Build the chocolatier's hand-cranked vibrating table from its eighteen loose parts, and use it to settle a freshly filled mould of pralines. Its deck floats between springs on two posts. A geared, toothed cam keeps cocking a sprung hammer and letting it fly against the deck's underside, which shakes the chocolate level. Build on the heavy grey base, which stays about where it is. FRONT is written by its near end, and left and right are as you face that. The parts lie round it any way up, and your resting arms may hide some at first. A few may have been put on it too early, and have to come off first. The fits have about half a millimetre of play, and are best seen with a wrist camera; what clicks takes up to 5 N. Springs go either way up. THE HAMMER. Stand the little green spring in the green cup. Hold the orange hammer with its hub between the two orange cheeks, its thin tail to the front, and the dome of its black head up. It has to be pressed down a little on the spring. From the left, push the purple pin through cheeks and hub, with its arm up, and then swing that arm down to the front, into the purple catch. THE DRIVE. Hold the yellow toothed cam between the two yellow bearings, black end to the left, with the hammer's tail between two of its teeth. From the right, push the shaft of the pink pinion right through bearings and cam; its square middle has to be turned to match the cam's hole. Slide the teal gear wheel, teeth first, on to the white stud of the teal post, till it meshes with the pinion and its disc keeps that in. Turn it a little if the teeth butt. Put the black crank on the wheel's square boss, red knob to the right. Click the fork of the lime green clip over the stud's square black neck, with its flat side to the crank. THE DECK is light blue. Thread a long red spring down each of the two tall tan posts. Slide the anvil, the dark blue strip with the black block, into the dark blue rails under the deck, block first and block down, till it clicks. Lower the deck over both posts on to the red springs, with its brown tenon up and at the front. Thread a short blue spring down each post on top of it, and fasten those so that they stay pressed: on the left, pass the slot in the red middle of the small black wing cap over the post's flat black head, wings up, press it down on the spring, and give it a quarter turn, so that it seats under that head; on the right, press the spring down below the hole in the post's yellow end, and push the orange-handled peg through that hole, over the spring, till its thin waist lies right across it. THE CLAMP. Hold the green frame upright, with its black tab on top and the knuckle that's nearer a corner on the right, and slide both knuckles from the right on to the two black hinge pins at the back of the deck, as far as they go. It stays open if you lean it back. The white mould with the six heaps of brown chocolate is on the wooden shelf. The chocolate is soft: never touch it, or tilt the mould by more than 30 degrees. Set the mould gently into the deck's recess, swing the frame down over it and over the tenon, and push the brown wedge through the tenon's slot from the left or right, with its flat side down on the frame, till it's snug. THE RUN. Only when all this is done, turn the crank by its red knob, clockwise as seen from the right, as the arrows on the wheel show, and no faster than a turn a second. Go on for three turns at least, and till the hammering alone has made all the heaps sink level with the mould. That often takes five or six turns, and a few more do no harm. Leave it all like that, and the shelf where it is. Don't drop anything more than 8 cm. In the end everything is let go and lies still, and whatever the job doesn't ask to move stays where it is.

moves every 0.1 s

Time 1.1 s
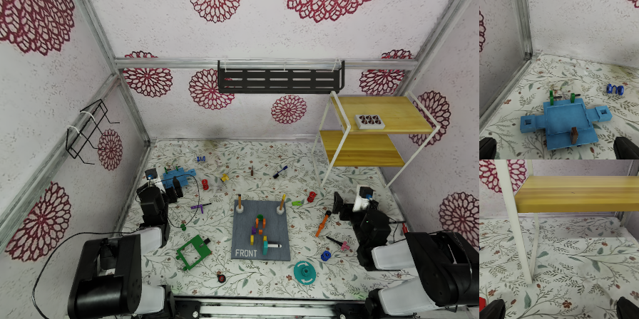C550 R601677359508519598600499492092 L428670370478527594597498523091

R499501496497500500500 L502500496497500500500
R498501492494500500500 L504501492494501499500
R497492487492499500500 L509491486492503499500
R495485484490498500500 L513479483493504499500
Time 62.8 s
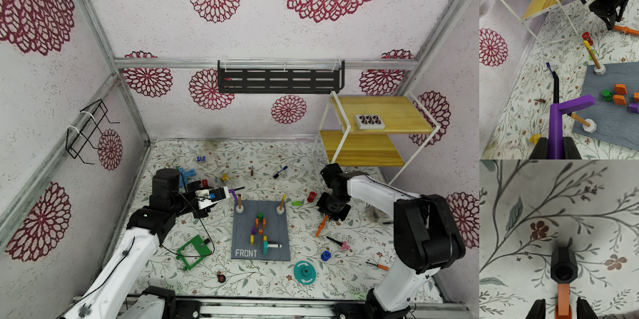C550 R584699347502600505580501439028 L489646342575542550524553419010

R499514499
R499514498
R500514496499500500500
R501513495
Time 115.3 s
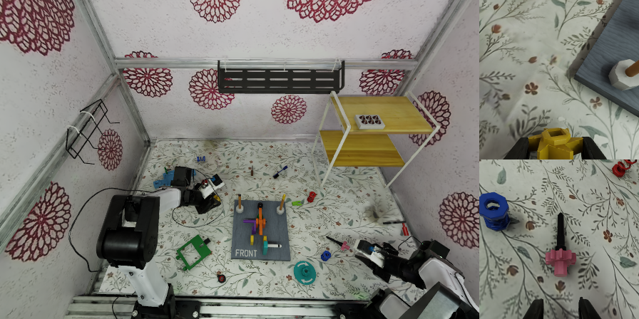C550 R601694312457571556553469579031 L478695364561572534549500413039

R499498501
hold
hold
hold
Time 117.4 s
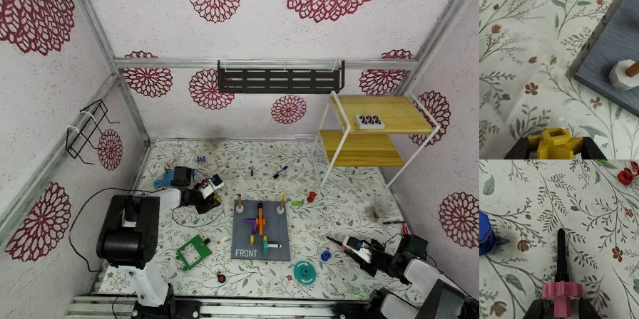C550 R596701318455568558553469578031 L478695364561572534549500413039

R503504501
R502504500498501498500
R502503500
R502502500
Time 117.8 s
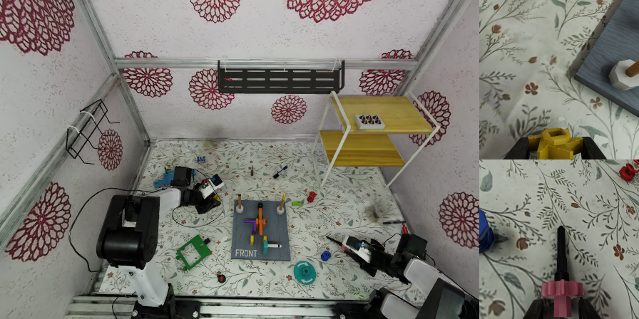C550 R596701318455569557553469579031 L478695364561572534549500413039

hold
hold
hold
hold
hold
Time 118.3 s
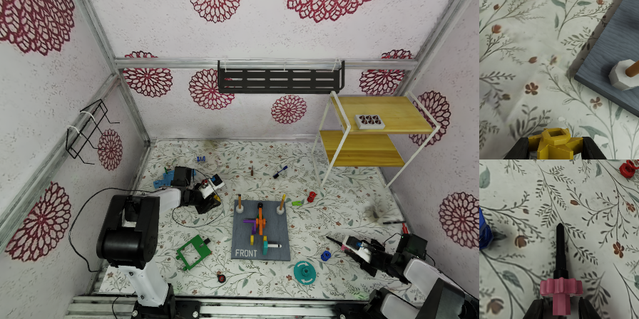C550 R596702318457570557554469579031 L478695364561572534549500413039

R499500500500500500469
R499500500500500500469
R500499500500500500488
R500499501500500500489
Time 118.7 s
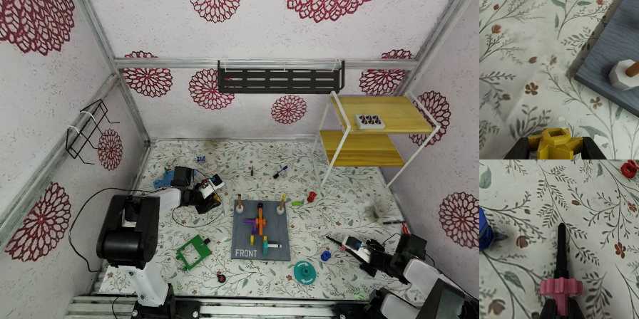C550 R596702318456570557554469579012 L478695364561572534549500413039

R500499501500500500489
hold
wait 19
R498495496498500502490 L504497497505501503490
R495489493496500503490 L507493494510502507490
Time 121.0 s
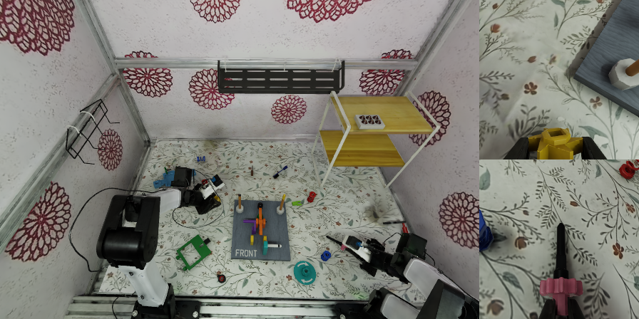C550 R596701318456570557554469579012 L478696364560572535549500413039

R490481493494498504490 L514487484516504511490
R483477492491496506490 L518478482521505513490
R473476492487493509490 L519474481523506513490
R466476492485492511490 L518476483523506514490
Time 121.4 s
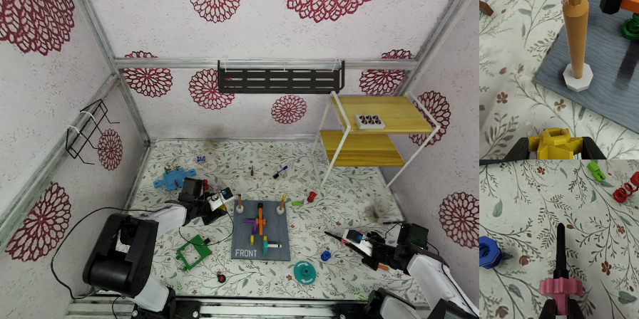C550 R592691320451570552548473583012 L486693353555573541540520411039

R471484491486494510490 L510482491518503511490
R469487493484494511490 L510484489517503511490
R465489495483493512490 L512483486518503512490
R470490497485493511490 L510485487515502510490
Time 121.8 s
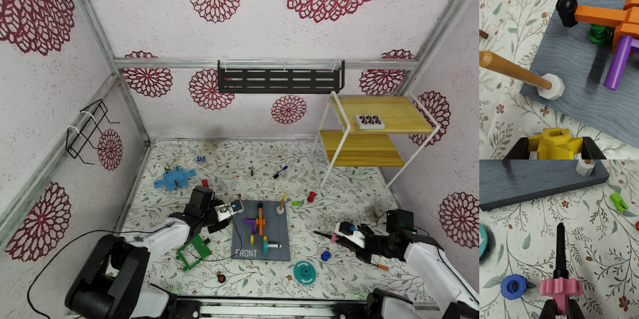C550 R582686320440571537540487591012 L491689345551572548530537412039

R468491499486493512490 L513482485517503510490
R464491499485492514490 L512482485518503511490
R468493498488493512490 L509485488515502509490
R466493499487492513490 L511483486516502509490
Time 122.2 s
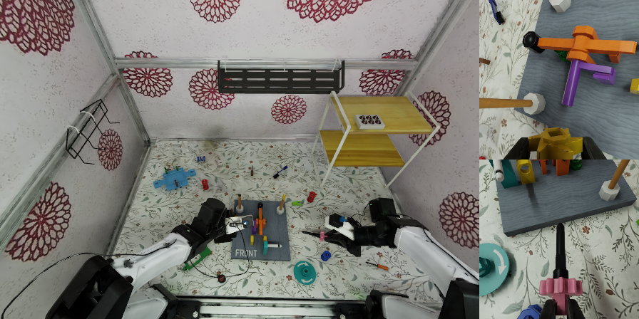C550 R572684321431569522532501595012 L497686337549569554519552417039

R462494499485491514490 L511483485518502511490
R468495500488492512490 L509486487515502509490
R467497500487493513490 L511481488516501508490
R465498500487492514490 L511479489518500508490
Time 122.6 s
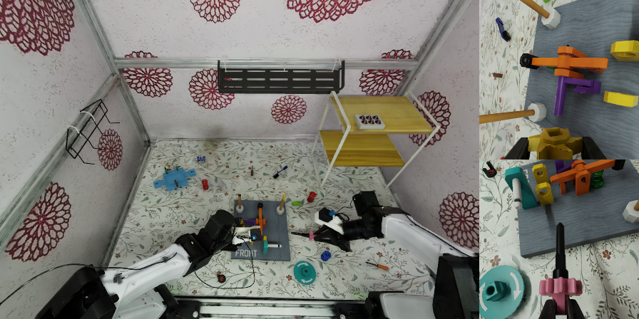C550 R562684322424564507522516596012 L503682331547564560509564424039

R469499501488492513490 L511482489516500507490
R468503501488492513490 L515489490515500505490
R467505501487492513490 L517495494514499504490
R472503500490493511490 L516496497511499503490
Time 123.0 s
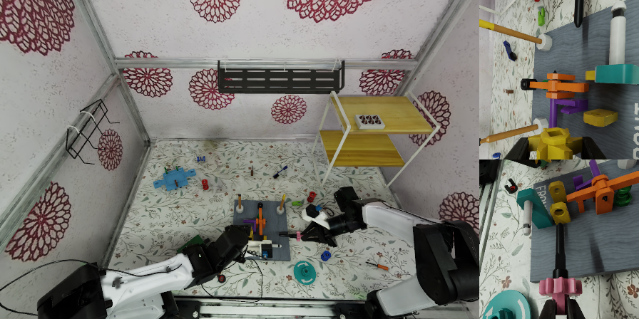C550 R552687322419557491510529595012 L510681323548560564499573432039

R479504500492495509490 L515502501508498501490
R486503501494497508490 L513504505507497499490
R487505500494497507490 L515506504505497498490
R489505499495498506490 L513503503504498497490
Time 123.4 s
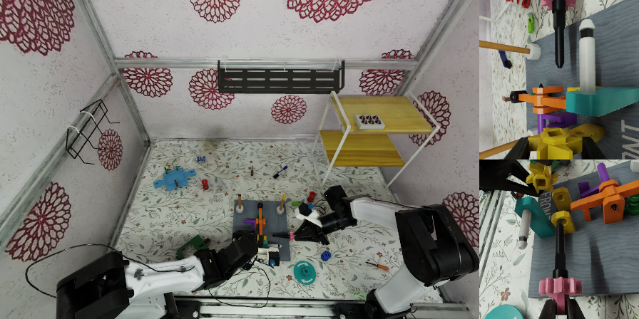C550 R548690323417553484505535594012 L514685322547560565494575435039

R493504498496498504490 L511500505503497496490
R496505499497499504490 L509499506503497496490
R497506499497500503490 L508501504502497497490
R498506497497500503490 L507500504502497497490
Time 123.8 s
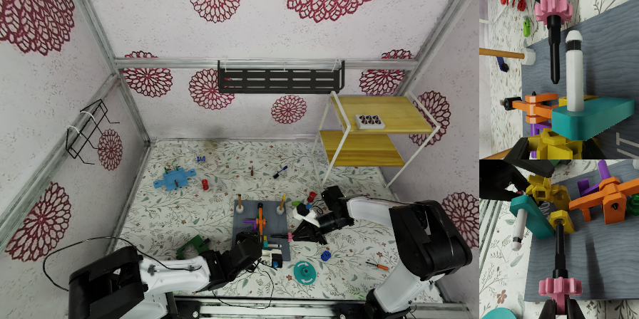C550 R547691324417553483504535594012 L516688322547560565494576435039

R498507496498500503490 L507499504501497497490
R498510494497500503490 L507499505501497497490
R499510493496500503490 L506498505501497497490
R500510490494500502490 L507496504502498497490
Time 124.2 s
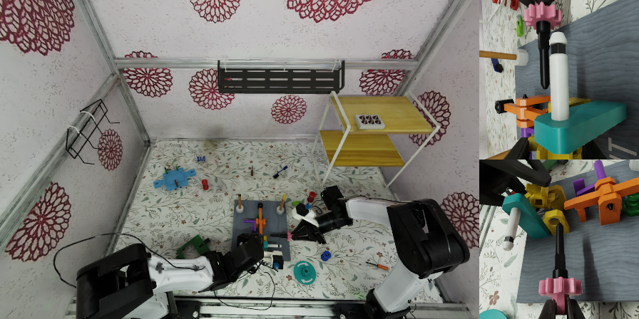C550 R547693325416553484503533594012 L517690321546561565493575434039

R500509489493500502490 L507495504502498497490
R500507489494500502490 L506494505502498496490
R500506489494500502490 L505493506502497497490
R500505489494500502490 L504493505502497497490
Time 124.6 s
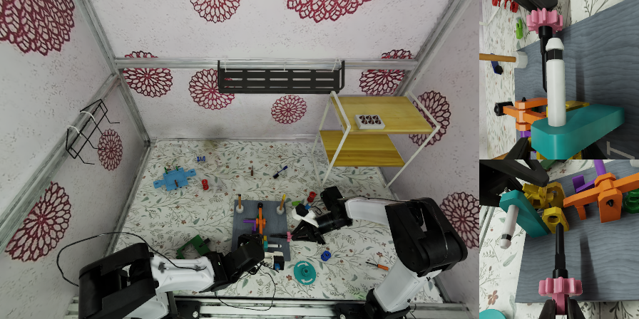C550 R547693325417553484504534594013 L518691321547560564493575434039

R500505489494500502490 L504493505501497497490
R500505489494500502490 L504493505501497497490
R500505489494500502490 L504494505501498497490
R500504491495499502490 L504494505501498498490
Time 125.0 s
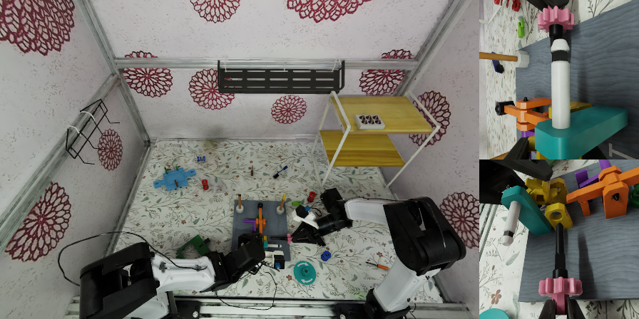C550 R547695323416552482504537593013 L518690321546560565495575434039

R499501495497499502490 L503494504
R499499497 L502496502
R500498498 L501498501
R500498498
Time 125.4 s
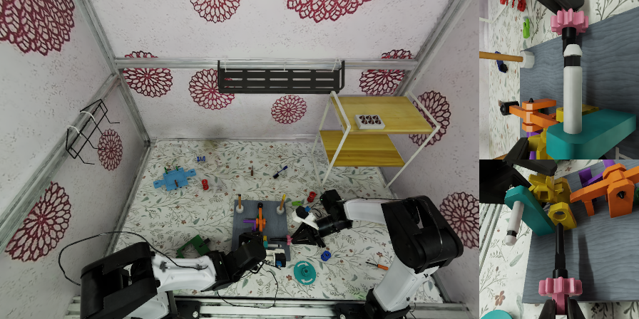C550 R547695322415550481503539592013 L519689322546559566497576435039

R501499499
hold
hold
hold
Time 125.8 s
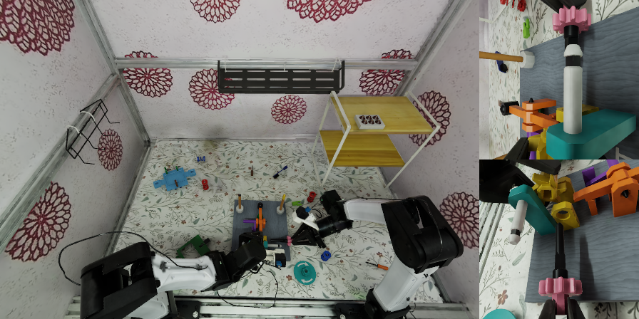C550 R547695322416550480502540592013 L519689322546559566497576435039

R500500502
R500500502
R500500502
R500500502
R500500502
R500500502
R500500502
R500500502
R500500502
R500500502
L501501500501500499490
L502502501
L502505502
L501508502501499498490
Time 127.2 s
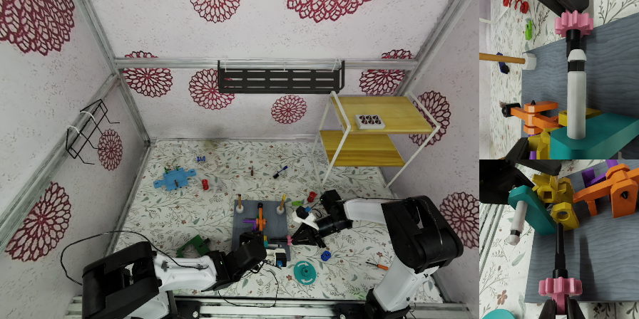C550 R547695322416550480502539592013 L519689323547558567498576436039

L500509501
L500510500
L499511499499500499490
L499512498
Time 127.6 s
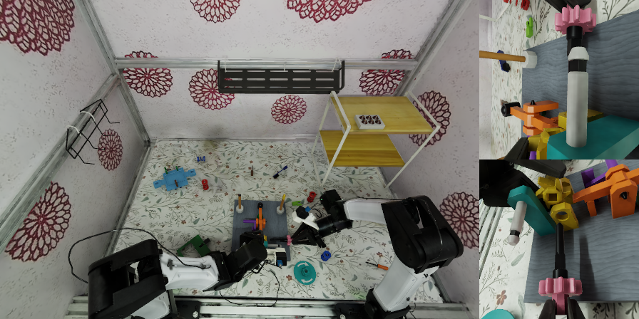C550 R547695322416550481502539592013 L519690324545557569499578437039

L500500500500500500490
L500500500
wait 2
L498499497498501501490
L497498495496501502490
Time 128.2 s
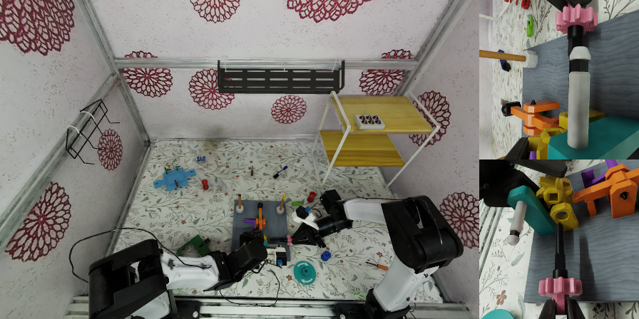C550 R547695322416550481502539592013 L519690324545557569498577437039

L497498495496501502490
L497499497
L497501498
L497502498
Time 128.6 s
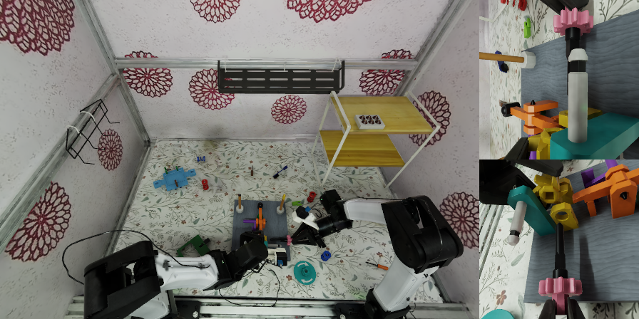C550 R547695322416550481502539592013 L519689323545559567497576435039

L497501499
L497501499
L497500499
L497500500
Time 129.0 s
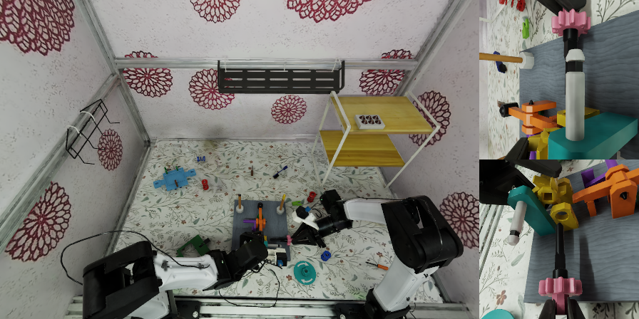C550 R547695322416550481502539592013 L519689322546560566497575434039

L497501500
L497502501
L498502501
L498502500
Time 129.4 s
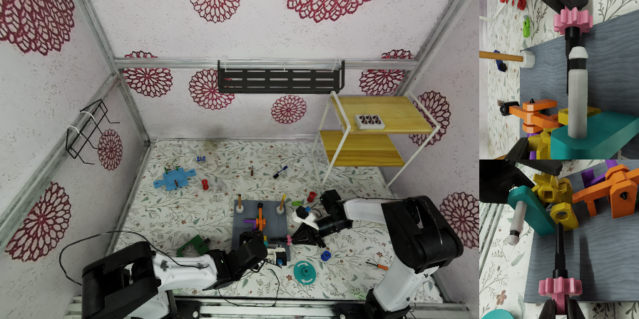C550 R547695322416550481502539592013 L519689323545560566497575434039

L498502500
L499502499
L499502499
L499502499
L499502499
L499502499
L499502499
L499502499
L499502499
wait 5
L502501500501500499490
L503502501502501498490
L504504501502500497490
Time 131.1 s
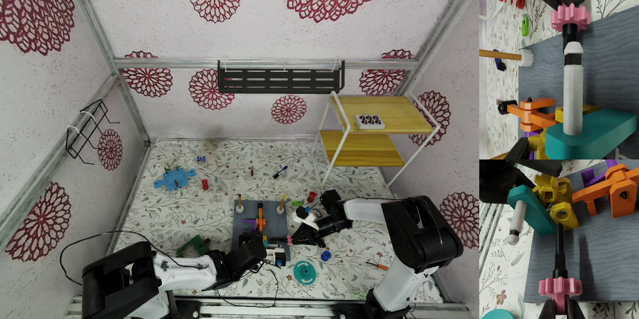C550 R547695322416550481502539592013 L518690323545559566498575434039

L504506501
L504505501
L503506501
L503506501
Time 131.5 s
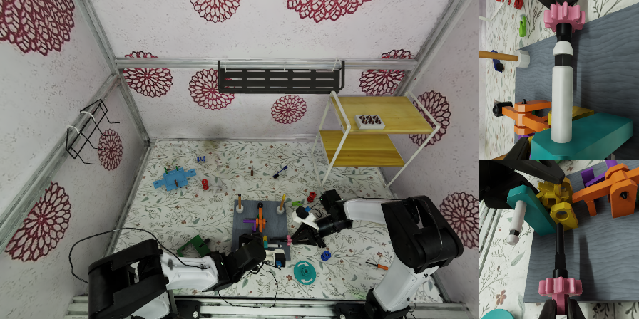C550 R547695322416550481502539592013 L519692322546559567498576435039

L502506501
L501506500501500500490
L501506500
L501507500500500501490
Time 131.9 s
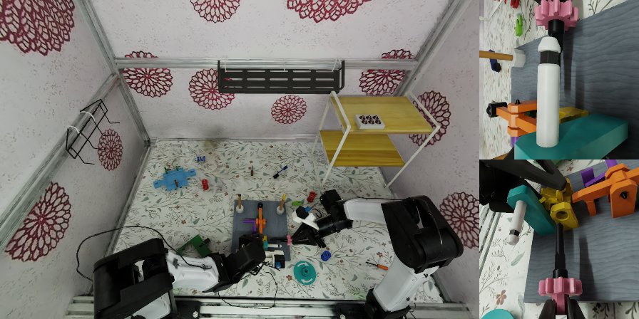C550 R547695322416550481502539592013 L519694322546559566498576435039

L500506500
L500504500
L500503500
L500503500
L500503500
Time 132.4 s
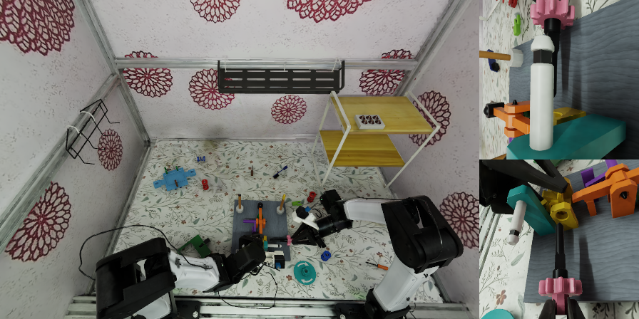C550 R547695322416550481502539592013 L519695322546559566498576434039

L500503500
L500502500
hold
hold
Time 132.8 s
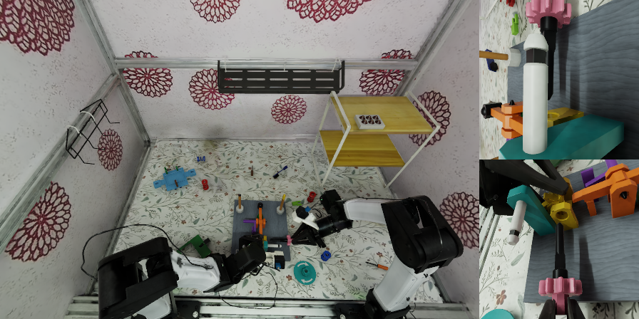C550 R547695322416550481502539592013 L519695322546559566497575434039

hold
L501499503
L501499506501500499490
L500500507
L500500508501500500490
L500499506
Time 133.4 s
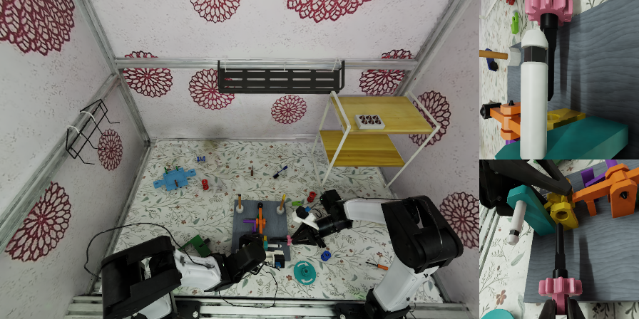C550 R547695322416550481502539592013 L519696323545559567498576435039

L500498504
L500498504
L500498504
L500498504
L500498503
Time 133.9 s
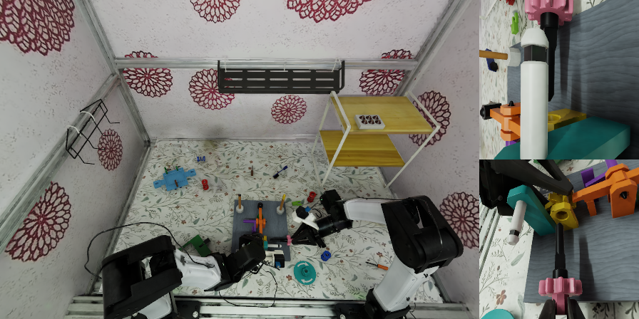C550 R547695322416550481502539592013 L519696323546559567497576435039

L500498503
L500498503
L500498502
L500498502
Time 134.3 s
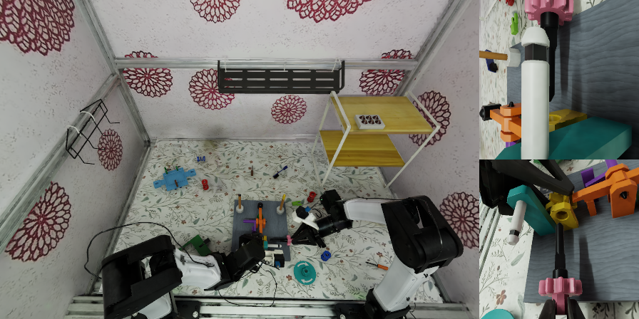C550 R547695322416550481502539592013 L519696324546559566497576435039

L500498502
L500498502
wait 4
L500499500501501500490
hold
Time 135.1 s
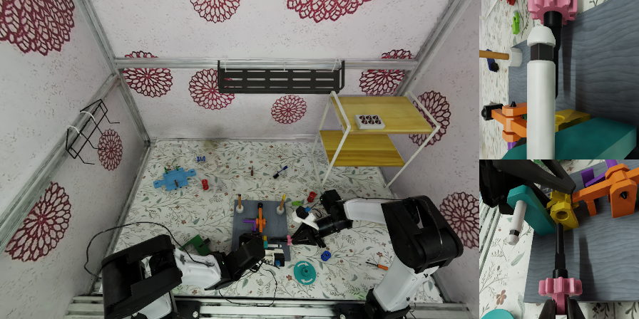C550 R547695322416550481502539592013 L519696324546559566497576435039

hold
hold
hold
hold
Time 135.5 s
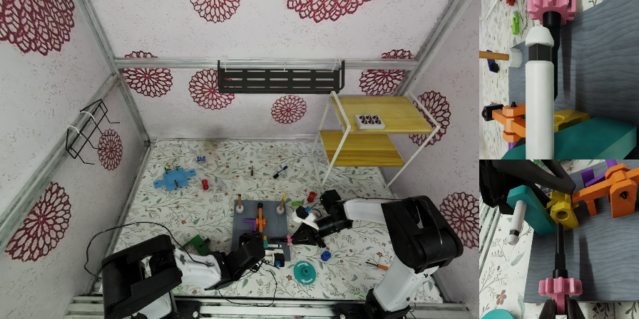C550 R547695322416550481502539592013 L519696324546559567496576435039

R497500500500501499490
R494501500499502499490
R493501500
R494501499
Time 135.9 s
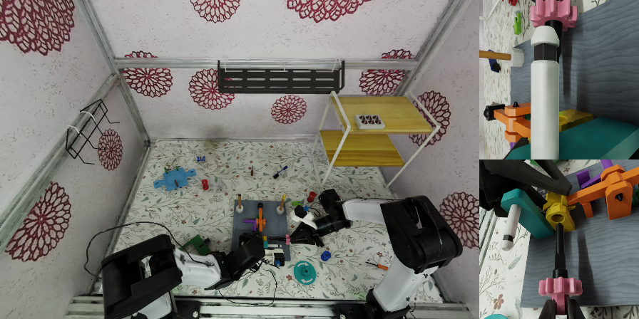C550 R545695323416550481504540592013 L519695325546558567497576436039

R497500498
R499500497
R499500496
R499500496
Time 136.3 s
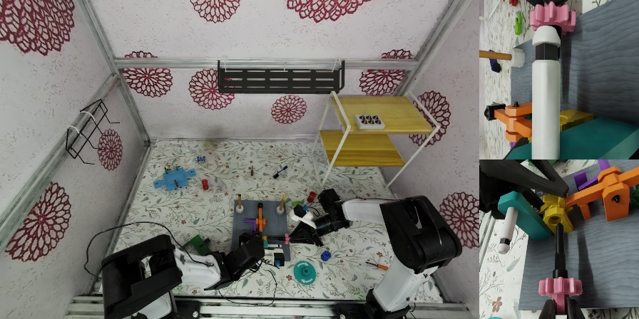C550 R545695324416550482505540591013 L519695325546558567497577436039

R499500496
R499500496
R499498498
R500498500
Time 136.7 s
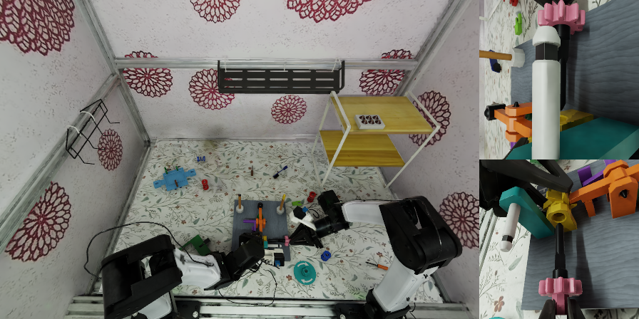C550 R545696322416551481504541591013 L519695325546558567497577436039

R500497501
hold
hold
hold
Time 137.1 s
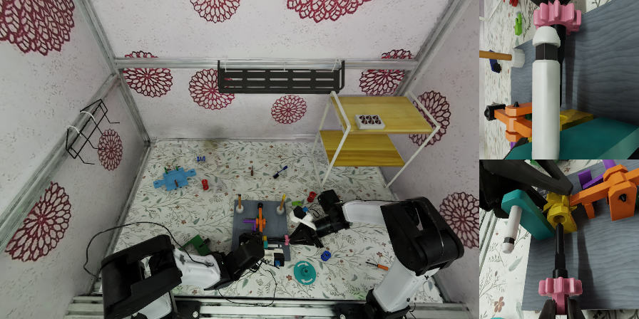C550 R545695322416551482504540592013 L519695324547558567497577436039

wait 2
R497500500
R494500500
R494500500
R493500500
R492500500
